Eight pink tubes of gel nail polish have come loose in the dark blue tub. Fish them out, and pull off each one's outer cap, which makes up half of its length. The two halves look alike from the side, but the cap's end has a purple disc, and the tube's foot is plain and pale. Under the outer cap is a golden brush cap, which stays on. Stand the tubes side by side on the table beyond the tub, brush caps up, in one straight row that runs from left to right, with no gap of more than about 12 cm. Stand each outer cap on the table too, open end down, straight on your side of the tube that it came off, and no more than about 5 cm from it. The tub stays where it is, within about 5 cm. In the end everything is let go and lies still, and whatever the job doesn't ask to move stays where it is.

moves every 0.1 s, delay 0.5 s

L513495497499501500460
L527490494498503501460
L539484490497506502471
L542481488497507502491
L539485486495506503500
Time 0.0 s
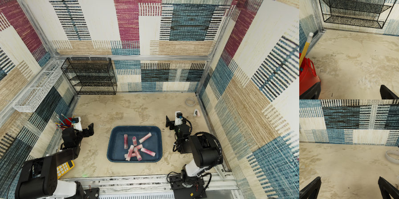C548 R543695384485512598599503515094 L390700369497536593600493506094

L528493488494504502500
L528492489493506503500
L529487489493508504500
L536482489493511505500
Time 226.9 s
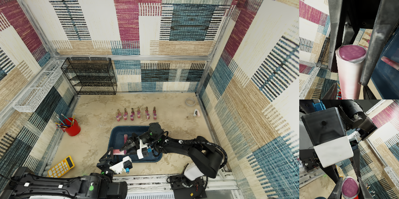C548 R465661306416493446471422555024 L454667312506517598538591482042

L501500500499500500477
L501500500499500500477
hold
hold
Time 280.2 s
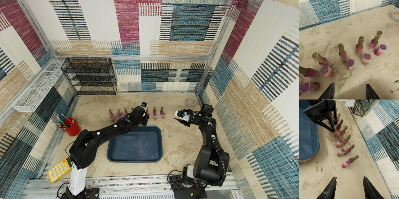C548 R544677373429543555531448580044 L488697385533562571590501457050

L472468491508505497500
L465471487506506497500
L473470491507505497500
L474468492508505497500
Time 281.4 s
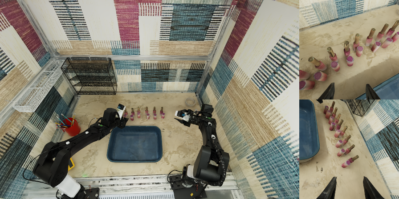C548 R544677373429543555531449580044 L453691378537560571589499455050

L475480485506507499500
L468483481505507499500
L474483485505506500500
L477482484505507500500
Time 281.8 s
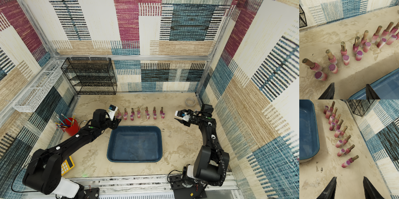C548 R544677373429543555531449580044 L442690375538558572589498455050

L477484483504508500500
L470485481504508500500
L476486483504507500500
L483486483504508500500
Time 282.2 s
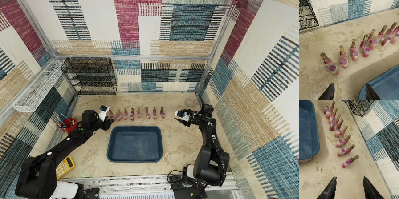C548 R544677373429543555531449580044 L430688373539556573589498455050

L489487484504509500500
L489487485504508500500
L489487486504506500500
L494486487504506500500
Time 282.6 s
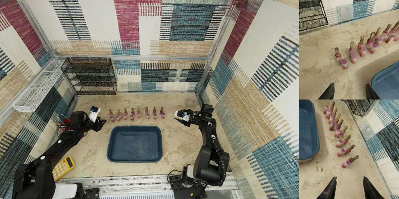C548 R544677373429543555531449580044 L418687371540555573589498454050

L497485488504506500500
L498486489504506500500
L498486491504506500500
L498485491505505500500
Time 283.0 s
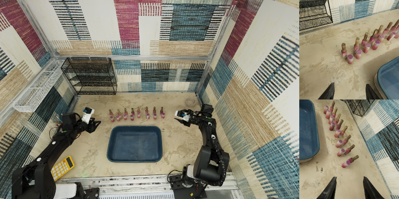C548 R544677373429543555531449580044 L412687368542555572587497451050

L498485492505505500500
L499485493505505501500
L502485494504504501500
L505486494504504501500
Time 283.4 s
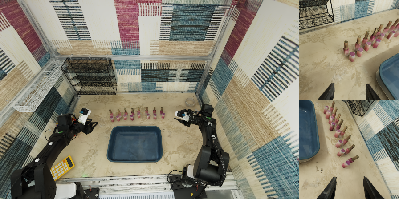C548 R544677373429543555531449580044 L409687366544554572586496450050

L505485495504504501500
L505485496504504501500
L505485496504503500500
L505485496504503500500
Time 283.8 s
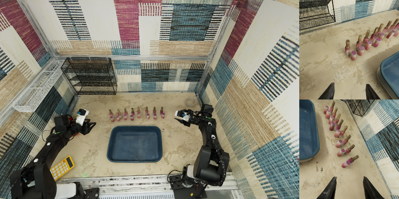C548 R544677373429543555531449580044 L406687366545553572586496449050

L504485497504503501500
L503489498503502501500
L501494500
L500496502
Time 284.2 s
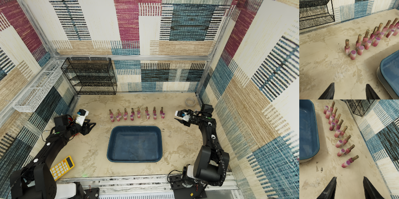C548 R544677373429543555531449580044 L407687365546553571585496448050

L499497502
L499497502
hold
hold
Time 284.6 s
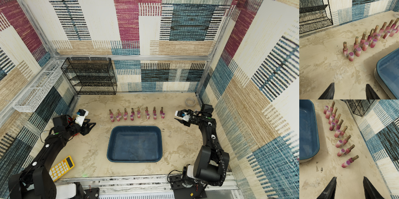C548 R544677373429543555531449580044 L408684364547551572584498446050

hold
hold
hold
hold
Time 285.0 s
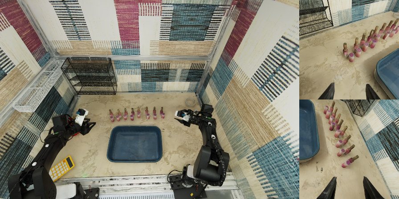C548 R544677373429543555530448580044 L408683364547551572584499446050

hold
hold
hold
hold
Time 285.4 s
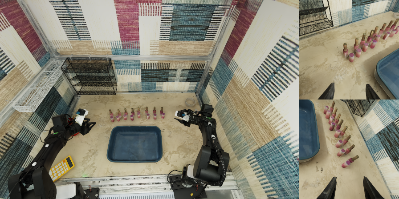C548 R544677373429543555530448580044 L408683364547551572584499446050

hold
hold
hold
hold
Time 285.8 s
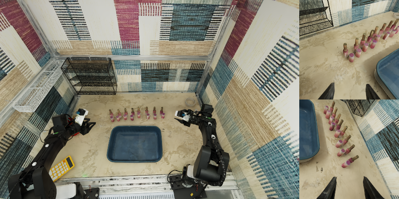C548 R544677373429543555530448580044 L408683364547551572584499446050

done
